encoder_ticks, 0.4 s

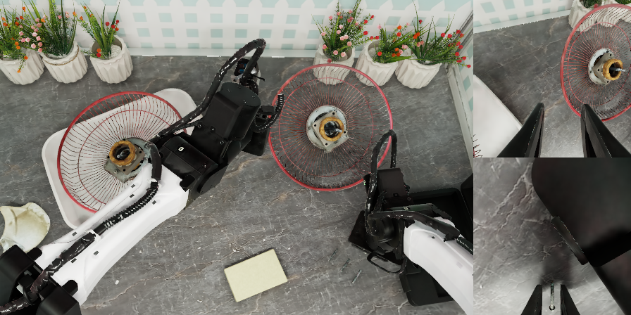R joints 6 95 49 -35 6 34, 287 -291 15, 15 -9 -98, -47 -88 1, 18. L joints -40 118 102 -19 -9 -15, 475 -51 202, 71 -38 -59, -39 -91 12, 32. Camera 72 1 867, 43 -3 -90, -2 -100 2
2118,3124,2601,1645,2113,2430,18,1589,3395,3205,1831,1950,1883,32

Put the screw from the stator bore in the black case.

2118,3124,2597,1646,2113,2434,15,1589,3395,3205,1831,1950,1883,33
